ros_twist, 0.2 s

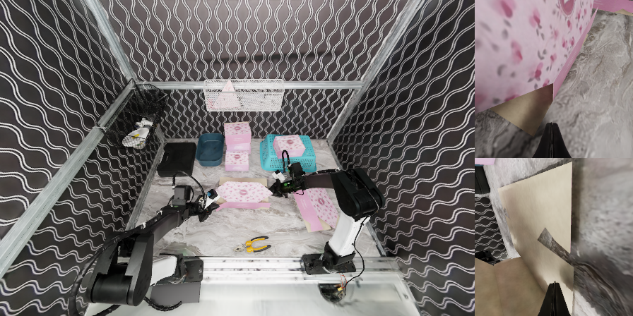R 324 -109 23, 7 80 -60, -11 -59 -80, 0. L 242 155 67, 28 -76 -58, -92 -38 5, 2. Camera -60 72 799, 63 -3 -78, -5 -100 0

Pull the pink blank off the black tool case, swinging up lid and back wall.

right_twist: {linear: {x: 0.024, y: 0.061, z: 0.122}, angular: {x: 0.14, y: -0.03, z: 0.05}}
right_gripper: {position: 0.000}
left_twist: {linear: {x: -0.001, y: 0.002, z: -0.002}, angular: {x: -0.03, y: 0.00, z: 0.01}}
left_gripper: {position: 0.000}
